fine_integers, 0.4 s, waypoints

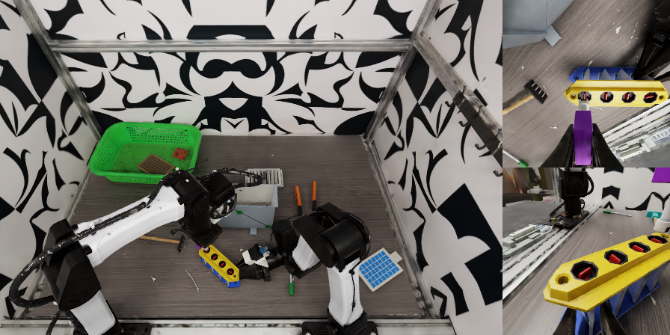R 160 -25 35, -31 94 -17, 95 31 1, 20. L 217 64 140, 0 0 -100, -66 -75 0, 14. Camera -108 -57 884, 62 -1 -79, -1 -100 1
16033,-2506,3512,-10678,-14900,-9137,1988,21691,6376,14030,-29356,11082,4,1369

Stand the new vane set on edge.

16076,-2490,3438,-10674,-14918,-9174,0,21720,6368,14038,-29356,11082,4,0
